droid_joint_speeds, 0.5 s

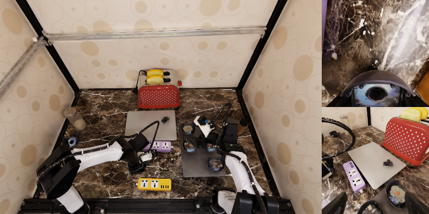R joints -9 62 32 -8 -56 -31, 293 -214 180, 58 74 -34, 78 -63 -3, 86. L joints -52 100 57 -41 4 25, 195 59 20, 2 -13 -99, -97 -26 2, 72. Camera -110 -72 903, 61 0 -79, -4 -100 -3

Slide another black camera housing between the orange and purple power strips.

[0.00, 0.00, 0.00, -0.01, 0.00, 0.00, 0.06, -0.14, 0.20, 0.25, -0.04, -0.02, -0.11, 0.28]
